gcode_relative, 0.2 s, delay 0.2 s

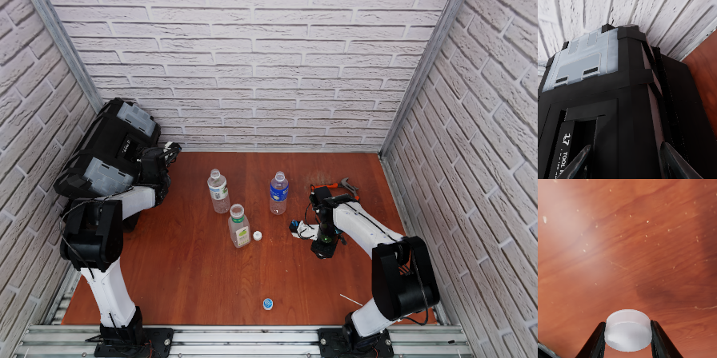R 248 -235 68, -2 0 -100, 91 -42 -2, 40. L 544 372 182, 80 56 -23, -3 -35 -93, 61. Camera -131 -51 893, 63 -1 -78, 0 -100 2

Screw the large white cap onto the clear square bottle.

T1 G91 G1 X0.0 Y0.0 Z0.0 A0.0 B0.0 C0.0 S27.0
T2 G91 G1 X0.6 Y-8.7 Z-5.6 A8.3 B0.0 C-0.1 S46.2
